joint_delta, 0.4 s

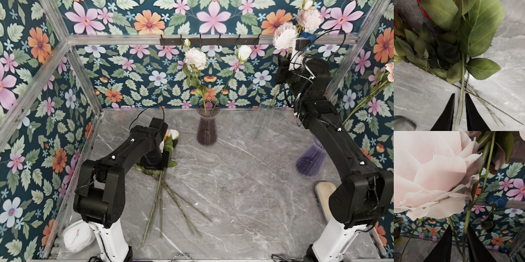R joints 8 103 101 5 0 -1, 565 -230 436, 99 13 5, 13 -99 2, 24. L joints -14 105 79 -58 -1 -11, 351 219 78, 10 0 -99, -6 -100 0, 19. Camera -119 61 886, 63 0 -77, 0 -100 0

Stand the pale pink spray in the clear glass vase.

R508475318668508492492 L494492402708476484499
